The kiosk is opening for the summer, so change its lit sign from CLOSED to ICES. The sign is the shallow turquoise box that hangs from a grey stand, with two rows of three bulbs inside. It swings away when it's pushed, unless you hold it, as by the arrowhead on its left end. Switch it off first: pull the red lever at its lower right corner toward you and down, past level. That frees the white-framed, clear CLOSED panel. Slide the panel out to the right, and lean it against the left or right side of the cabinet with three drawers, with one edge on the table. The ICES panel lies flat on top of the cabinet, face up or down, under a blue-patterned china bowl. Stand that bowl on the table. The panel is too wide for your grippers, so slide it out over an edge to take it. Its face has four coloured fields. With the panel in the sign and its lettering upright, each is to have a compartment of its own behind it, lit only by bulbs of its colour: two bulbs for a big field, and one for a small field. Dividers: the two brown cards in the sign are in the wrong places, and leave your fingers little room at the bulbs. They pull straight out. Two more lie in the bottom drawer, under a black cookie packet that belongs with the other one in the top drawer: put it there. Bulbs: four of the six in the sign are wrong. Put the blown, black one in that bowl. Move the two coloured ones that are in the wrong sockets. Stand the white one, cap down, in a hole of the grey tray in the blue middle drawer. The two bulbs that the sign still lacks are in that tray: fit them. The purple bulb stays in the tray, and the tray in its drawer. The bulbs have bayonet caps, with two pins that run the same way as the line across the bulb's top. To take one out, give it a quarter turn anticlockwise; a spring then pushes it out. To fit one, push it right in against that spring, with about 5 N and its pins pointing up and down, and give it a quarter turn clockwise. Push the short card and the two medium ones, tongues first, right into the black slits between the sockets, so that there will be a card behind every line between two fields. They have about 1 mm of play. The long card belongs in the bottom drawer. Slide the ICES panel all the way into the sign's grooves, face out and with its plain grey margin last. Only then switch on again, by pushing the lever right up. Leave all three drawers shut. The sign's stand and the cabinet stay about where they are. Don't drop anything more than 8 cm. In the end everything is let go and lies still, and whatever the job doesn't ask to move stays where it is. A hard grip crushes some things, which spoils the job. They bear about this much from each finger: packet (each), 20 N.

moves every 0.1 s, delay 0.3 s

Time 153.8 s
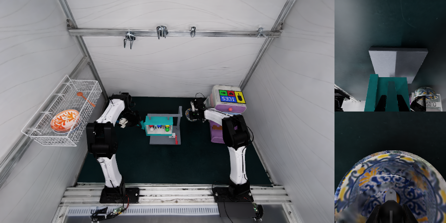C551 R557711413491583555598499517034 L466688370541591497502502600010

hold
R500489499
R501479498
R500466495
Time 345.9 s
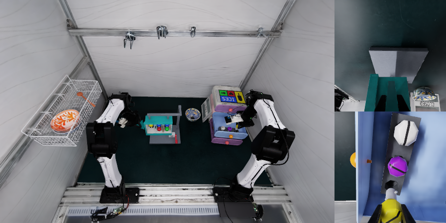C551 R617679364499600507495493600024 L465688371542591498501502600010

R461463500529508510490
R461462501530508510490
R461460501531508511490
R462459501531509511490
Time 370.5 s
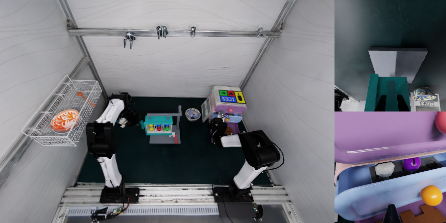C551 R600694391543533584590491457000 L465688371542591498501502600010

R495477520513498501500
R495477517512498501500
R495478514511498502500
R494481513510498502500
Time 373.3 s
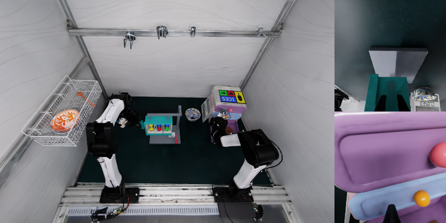C551 R599685393542521588591497458000 L465688371542591498501502600010

R507515442476511503500
R508516452479509501500
R512514451477509502514
R515512449474508503506
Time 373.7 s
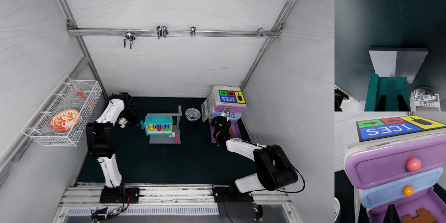C551 R597675383543527586589502455000 L465688371542591498501502600010

R512510455478506502500
R514512460478502503500
R516521465475499503506
R518526471473495504510
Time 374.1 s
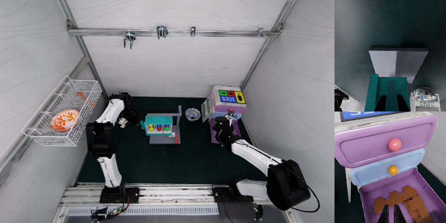C551 R599675372547542578586498449006 L465688371542591498501502600010

R520523476474493506508
R518525483475488507510
R516527488475484508507
R515531494474480509512
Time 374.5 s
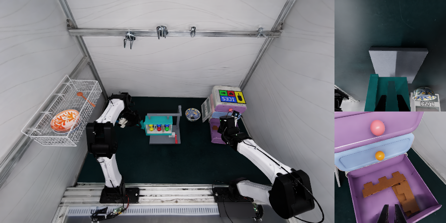C551 R604678366544557569586494450011 L465688371542591498501502600010

R513536498473478510508
R512537500473476511512
R509535499474475511508
R501525495481480509505
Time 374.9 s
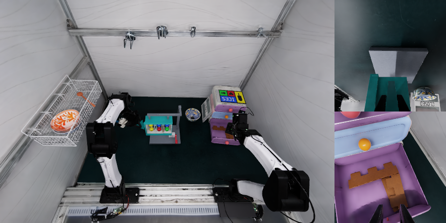C551 R613683366533573560591492459024 L465688371542591498501502600010

R497523492484483508506
R496522489485486507506
R499523491485488507500
R499519488488492506500
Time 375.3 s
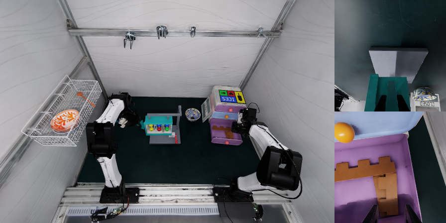C551 R620692370517586549597494476035 L465688371542591498501502600010

R495518485490494505500
R492515485492496504500
R493517485493497503500
R494519485493498503500
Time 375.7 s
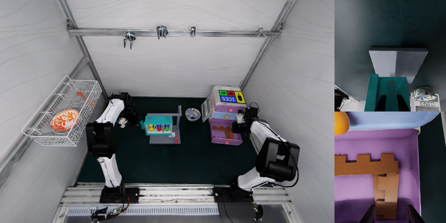C551 R622697371509590543599497486039 L465688371542591498501502600010

R495520485493499503500
R495522484493499503500
R495523484493499503500
R494519483493500503500
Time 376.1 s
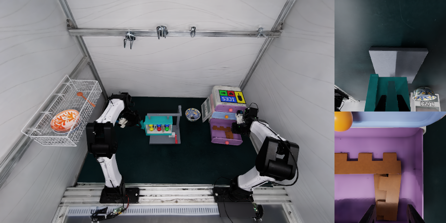C551 R621699372507590543599497489039 L465688371542591498501502600010

R494516484493500503500
R494513484493500503500
R494513484493500503500
R494513483493500503500
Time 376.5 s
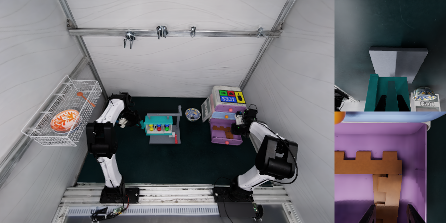C551 R621701372507590543599497489039 L465688371542591498501502600010

R494513483493500503500
R494512484493500502500
R496508488495500502500
R497505492496500501500
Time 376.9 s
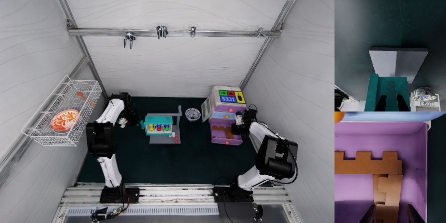C551 R621702371507590542599498489039 L465688371542591498501502600010

R498502495
R499501498
hold
hold
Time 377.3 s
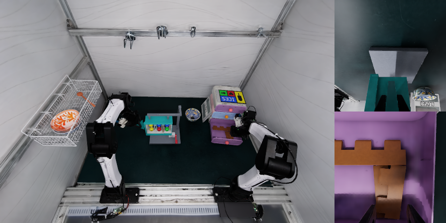C551 R620704368505592538599499490039 L465688371542591498501502600010

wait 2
R502505502499502500500
R503511503498504500500
R504516504496506500500
R506516506496508500500
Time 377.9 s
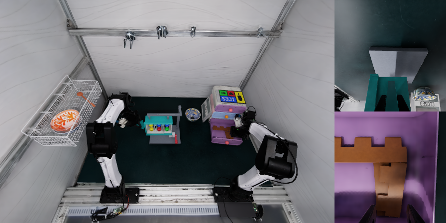C551 R620704367505593537599499490039 L465688371542591498501502600010

R506509507499506499500
R506504511500506498500
R506502513501506498500
R505503512501506498500
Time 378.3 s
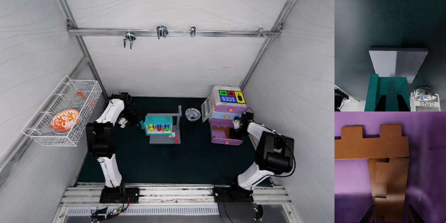C551 R620711366504596529599500485039 L465688371542591498501502600010

R504500511502504498500
R503497509502502498500
R502499508
R502502508
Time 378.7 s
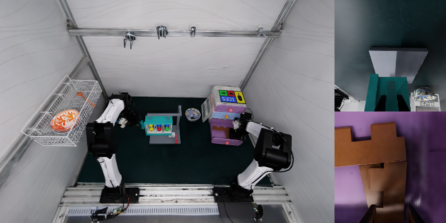C551 R621714367505596527598500480039 L465688371542591498501502600010

R502502508
R502504507
R501505506
R501505505
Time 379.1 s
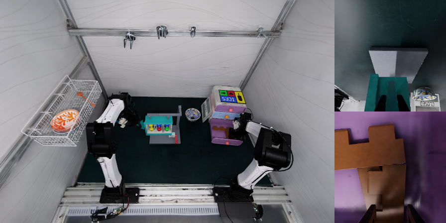C551 R621715367505596527598500479039 L465688371542591498501502600010

R501504504
R500503503
R500502503501501499495
R500501502501501499495
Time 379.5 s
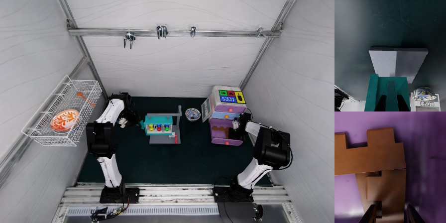C551 R621716368506596528598500479039 L465688371542591498501502600010

R500501502501501499490
R500501502501500498490
R501501501500500498490
R502501500500500499490
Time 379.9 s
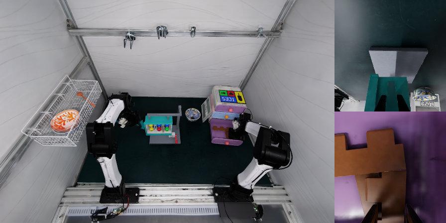C551 R621716368506596528598500479033 L465688371542591498501502600010

R502501499499501499490
R502501499500501499495
R502501499499501499495
R502501499499500499495
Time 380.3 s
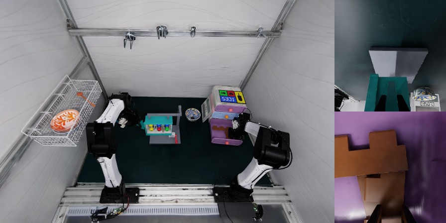C551 R621716369506595529598500479025 L465688371542591498501502600010

R501501499499500499505
R501501499
R502501499
R501501499
R501501499
R501501498
R501501499
R501501499
R501501499
R501501499
R501501499
R501501499
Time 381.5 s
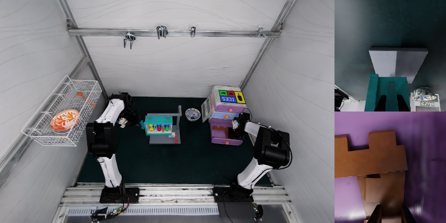C551 R621716369507595529598500479025 L465688371542591498501502600010

R501495499
R501489500
R501484501
R499478502
R497473505502499502500
R495468508505499503500
R494464509506499504500
R494460509507499504500
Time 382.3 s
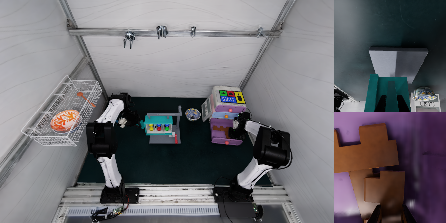C551 R623715367510597524597495478025 L465688371542591498501502600010

R493457510508498504500
R493455510508498503500
R491456510508498503500
R490459509508498503500
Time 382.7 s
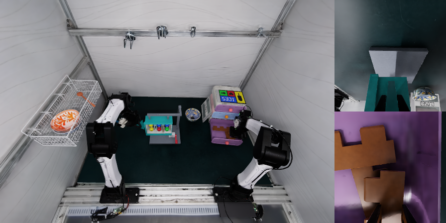C551 R623712367510597521597495478025 L465688371542591498501502600010

R488461505508499504500
R486462503509498504500
R481463498509499504500
R477464492510500504500
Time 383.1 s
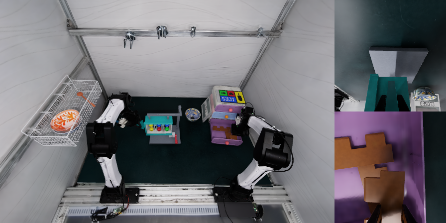C551 R623706367510597521597495478025 L465688371542591498501502600010

R473464489513505507500
R471467487514510510500
R470468491517515513500
R469468495520518516500
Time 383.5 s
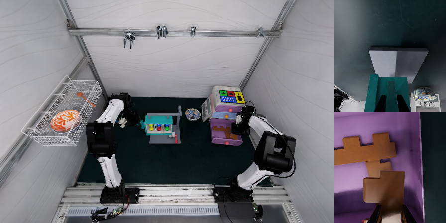C551 R621700366511596524597495477025 L465688371542591498501502600010

R467467497522519517500
R468464500524520518500
R468463503525521518500
R468463503525521518500
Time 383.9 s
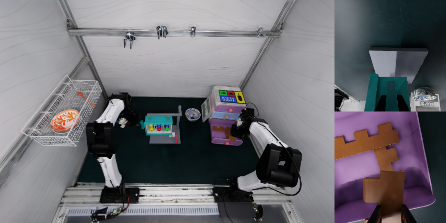C551 R615695359510595531593502463025 L465688371542591498501502600010

R469464503525521518500
R470464502525521518500
R472463502525522518500
R474463501525522517500
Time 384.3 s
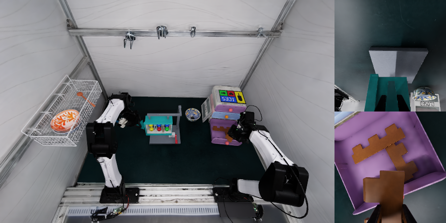C551 R608689357509589544582519446025 L465688371542591498501502600010

R475462501525522517500
R477463500524523517500
R478463499524523518500
R479464498524524518500
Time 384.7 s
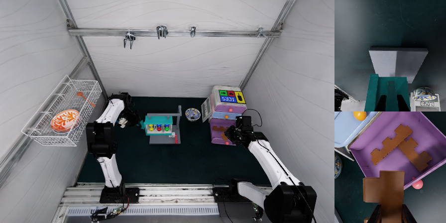C551 R600682354509582557567537436025 L465688371542591498501502600010

R481467499522523517500
R482469501520522516500
R484474505517521515500
R484476508516520514500
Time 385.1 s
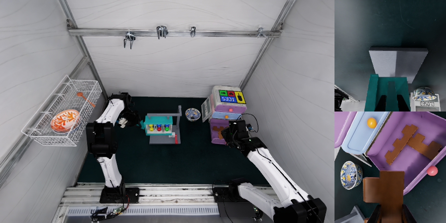C551 R593676353514573567549554432025 L465688371542591498501502600010

R481483518510518513500
R478485527507516513500
R476491534502512512500
R475497535499508510500
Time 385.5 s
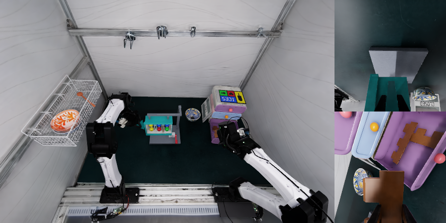C551 R587675353522568570533562429025 L465688371542591498501502600010

R477498531498504509500
R477500530496503509500
R476502531494502509500
R475502529494501509500
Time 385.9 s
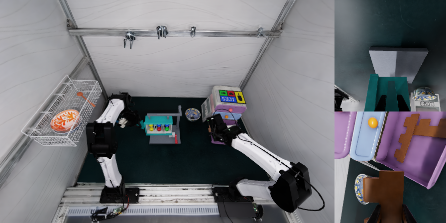C551 R582678363528572563522559423025 L465688371542591498501502600010

R475506529492501509500
R475507528491501509500
R476505528491502509500
R476507527490502509500
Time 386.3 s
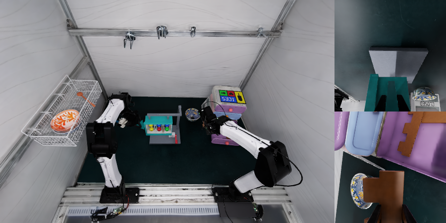C551 R576683373530578556519552417025 L465688371542591498501502600010

R476508526489502509500
R477507524489502509500
R478509522488502508500
R480508518488502508500
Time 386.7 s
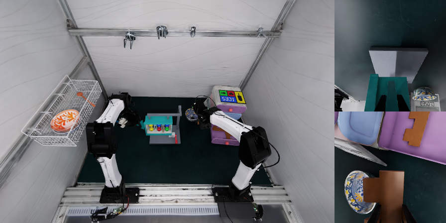C551 R570689384530584546515543411025 L465688371542591498501502600010

R481506516489502508500
R484504511490501507500
R487501506491501507500
R489499503492501506500
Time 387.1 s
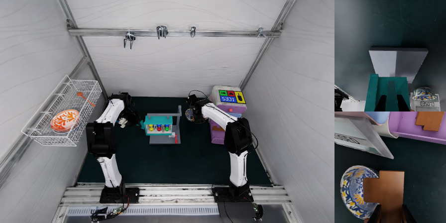C551 R564695394529589536512534407025 L465688371542591498501502600010

R490497502493501506500
R491496501494501506500
R492496500495501506500
R492496500495502506500
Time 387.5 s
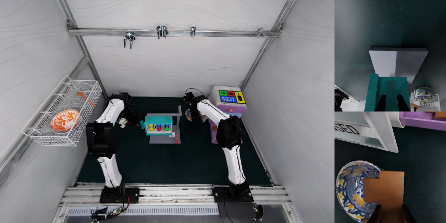C551 R561698399528591529511527404025 L465688371542591498501502600010

R492496501496502506500
R492497502496502506500
R494496498496501506500
R495494496497501506500
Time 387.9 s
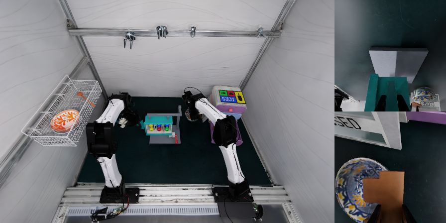C551 R560699401528592526511524404025 L465688371542591498501502600010

R495492495498501506500
R495491496499501506500
R494490497499501506500
R494490498500501506500
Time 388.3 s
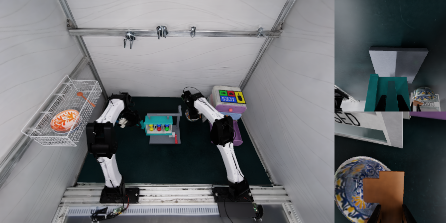C551 R559701402528593524510522403025 L465688371542591498501502600010

R495491498500500506500
R497495498500500504500
R499495498
R500494499
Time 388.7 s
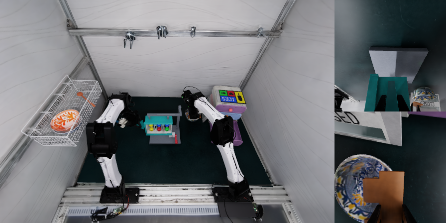C551 R558700402526594523509521403025 L465688371542591498501502600010

R500494499
R500492501
R500492501
R500491502
